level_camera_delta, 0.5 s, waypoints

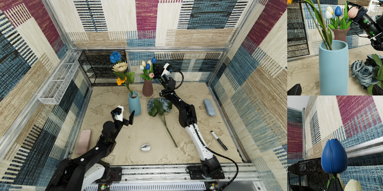R 63 553 720, -56 -65 51, 57 15 81, 2. L -121 668 413, 38 1 93, 93 0 -38, 90. Camera 870, -1 78 62, 100 2 0

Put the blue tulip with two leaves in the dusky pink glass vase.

R495522504499501497498 L500500500500500500501
